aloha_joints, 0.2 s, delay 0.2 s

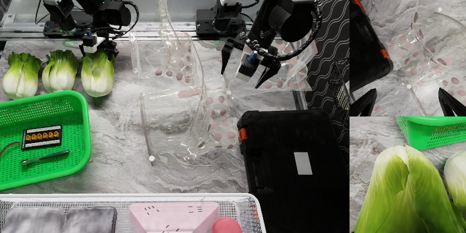R joints 70 83 25 -19 54 69, 198 -154 47, 81 -14 -57, -13 -99 6, 74. L joints 4 86 82 -61 16 27, 355 290 218, 41 -23 -88, -44 -90 3, 92. Camera 677 113 716, -38 0 -92, 1 100 0
[0.073, 1.509, 1.433, -1.065, 0.279, 0.475, 0.99, 1.228, 1.445, 0.439, -0.340, 0.949, 1.210, 0.80]

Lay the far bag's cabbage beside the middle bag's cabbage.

[0.073, 1.509, 1.433, -1.065, 0.279, 0.475, 1.00, 1.228, 1.445, 0.439, -0.340, 0.950, 1.210, 1.00]
